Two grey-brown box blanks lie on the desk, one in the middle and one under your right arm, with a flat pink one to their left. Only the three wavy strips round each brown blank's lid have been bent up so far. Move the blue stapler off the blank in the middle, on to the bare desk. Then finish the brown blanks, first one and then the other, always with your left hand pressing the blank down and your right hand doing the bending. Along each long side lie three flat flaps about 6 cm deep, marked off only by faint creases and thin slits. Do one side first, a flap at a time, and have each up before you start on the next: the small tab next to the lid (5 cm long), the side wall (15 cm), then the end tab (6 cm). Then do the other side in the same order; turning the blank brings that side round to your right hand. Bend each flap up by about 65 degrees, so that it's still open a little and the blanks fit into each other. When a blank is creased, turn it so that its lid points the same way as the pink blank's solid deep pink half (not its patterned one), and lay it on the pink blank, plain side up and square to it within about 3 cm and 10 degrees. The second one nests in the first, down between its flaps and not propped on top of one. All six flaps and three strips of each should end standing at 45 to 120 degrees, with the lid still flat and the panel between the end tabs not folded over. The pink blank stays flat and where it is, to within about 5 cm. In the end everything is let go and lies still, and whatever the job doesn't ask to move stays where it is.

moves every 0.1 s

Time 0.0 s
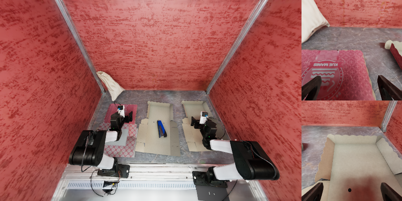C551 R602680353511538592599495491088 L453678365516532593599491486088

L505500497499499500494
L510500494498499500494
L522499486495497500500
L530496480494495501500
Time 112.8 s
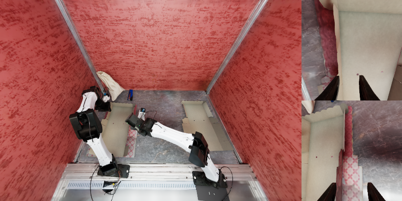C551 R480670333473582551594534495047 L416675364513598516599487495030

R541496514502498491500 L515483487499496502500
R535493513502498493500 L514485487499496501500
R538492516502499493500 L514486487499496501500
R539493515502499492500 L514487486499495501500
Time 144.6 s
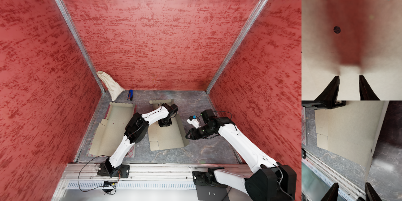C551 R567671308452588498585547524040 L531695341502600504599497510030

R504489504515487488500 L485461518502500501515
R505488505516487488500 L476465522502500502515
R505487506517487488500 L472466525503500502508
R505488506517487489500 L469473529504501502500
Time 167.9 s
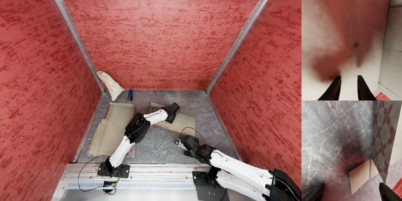C551 R574693307517584552531445578083 L552697360534587536545452575025

R495500505 L493561487491503507500
R495499505 L493561487491503507500
R495498504 L493561487491503507500
R496498504 L493561487491503507500
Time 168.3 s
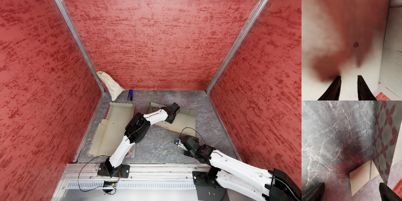C551 R574693307516584552530445578083 L552697360534587536545452575025

R496498504 L493561487491503507500
R496498504 L493561487491503507500
R496498504 L493561487491503507500
R496498504 L493561487491503507500
R496498504 L493561487491503507500
R496498504 L493561487491503507500
R497496504 L491563485490502508500
R498493504 L488566483489502509500
R496487509502498502500 L481572478487502513500
R495487509502498502500 L481571478487502513500
R493488507502497503500 L481571479487502512500
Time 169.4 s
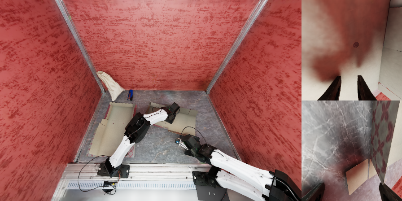C551 R576693308517583552530445578083 L552697360534587536545452575025

R491488506502497503500 L482570479488502512500
R490489505502498503500 L482570479488502512500
R491490505502498503500 L482570479487502512500
R491490505502498503500 L482571479487502512500
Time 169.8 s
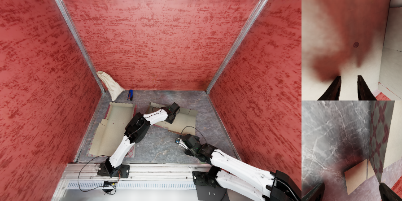C551 R575692309516583553529445578083 L552697360534587536545452575025

R492491504502499503500 L482570479488502512500
R495494502 L482570479488502512500
R497497501 L482571479488502512500
L482571479487502512500
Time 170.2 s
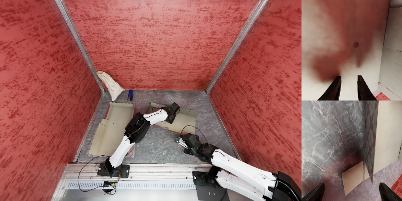C551 R574690310514583554530444577083 L552697360534587536545452575025

L482571479487502512500
L482571479487502512500
L482570479488502512500
R500500500 L500500500500500500500
hold
L499503499
L499504498
L499505498
L498501497498501502500
L498498496497501503500
L495493490493502507500
L494488485490502510500
R499499501500499500500 L495492481487503512500
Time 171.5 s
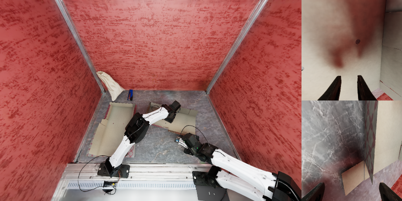C551 R574690310514583554530444577083 L550693358529590532548458577025

R499497503500498501500 L492505474484504515500
R497494507501496503500 L488529471483504516500
R495490511502494504500 L486544470482504516500
R492487516503492506500 L489548477486503512500
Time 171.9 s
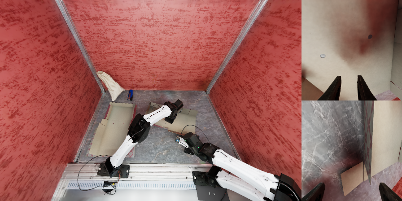C551 R573689310510583554530446578083 L547692352516597520554475580025

R488485519504490507500 L496543486491503506500
R486485522504489507500 L500539491495502502500
R484486523505488508500 L501541492496502500500
R483488524505488508500 L503540493497502498500
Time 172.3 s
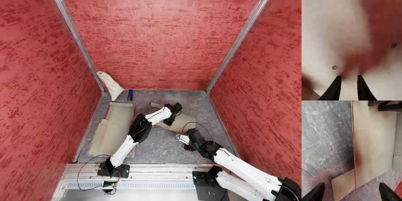C551 R571686315502583556529446579083 L544698349511598516555480581025

R483490525505487508500 L502547492497502498500
R485491526504488507500 L501551492496502499500
R487491527504489506500 L500554491495502501500
R490489528504492505500 L500555491494502502500
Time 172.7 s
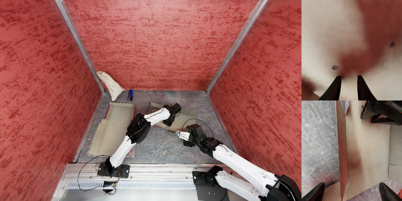C551 R569684321492582557526446580083 L544698349515597519555475580025

R494489527504493504500 L500555491494502503500
R497488525504495502500 L500555491493502503500
R499488523503496501500 L500555491493502503500
R499486517502496501500 L500555491493502503500
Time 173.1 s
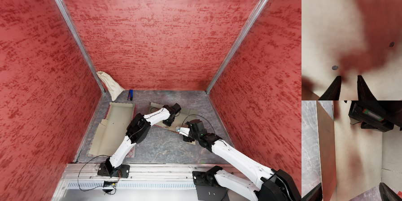C551 R568681329488580559525445580083 L544698349516597520554475580025

R499484512502497500500 L500555491493502503500
R501484497 L500555491493502503500
R503485484499498498500 L500555491493502503500
R509490470499500496500 L500555491493502503500
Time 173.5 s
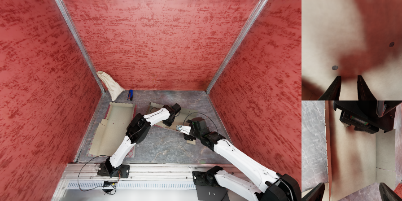C551 R569675328487579560525444579083 L544698349516597520554475580025

R514496462498502495500 L500555491493502504500
R514504467497502495500 L500555491493502504500
R519523467494504493500 L500555491493502504500
R522535468493505492500 L500555491493502504500
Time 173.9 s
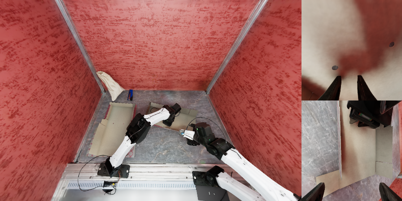C551 R571673319489579561524443578083 L544698349516597520554475580025

R519534472494504492500 L500555491493502504500
R516532480496504493500 L500555491493502504500
R512529489498504495500 L500555491493502504500
R510531492499504495500 L500555491493502504500
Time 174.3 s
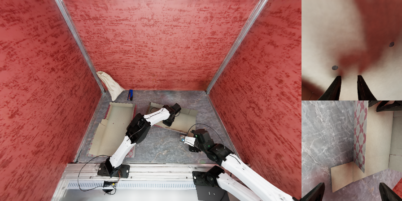C551 R576683312496582556523446581083 L544698349516597520554475580025

R508526498500503497500 L500555491493502504500
R504519504502502498500 L500555491493502504500
R503515507503502499500 L500555491493502504500
R502511506502502499500 L500555491493502504500
